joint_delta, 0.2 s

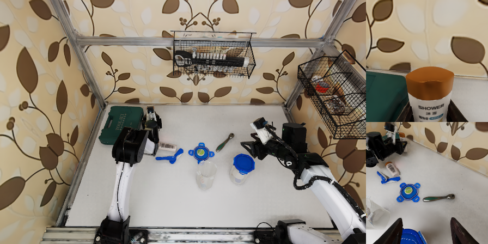R joints 5 63 48 -22 -29 -20, 320 -193 230, 66 55 -51, 64 -77 1, 61. L joints -11 143 74 64 -22 2, 600 251 70, 98 18 -8, 18 -98 -4, 40. Camera -134 67 885, 64 1 -77, 1 -100 0

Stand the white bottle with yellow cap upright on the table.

R500500500500500500499 L495494502527498501489
